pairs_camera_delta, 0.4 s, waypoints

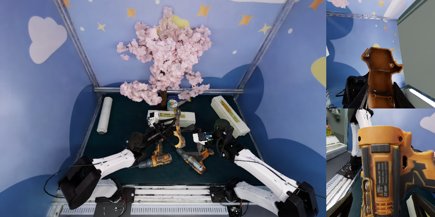R 88 154 651, -99 10 3, -8 -93 35, 95. L 55 64 655, 83 -56 -1, -33 -48 -81, 40. Camera 882, 1 -64 -77

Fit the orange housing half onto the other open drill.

R: position x=+1 y=+1 z=+8 rotation rx=-1.5 ry=+1.6 rz=+1.4 grip=-11 | L: position x=+1 y=+1 z=+1 rotation rx=+0.0 ry=-0.1 rz=+0.2 grip=-10
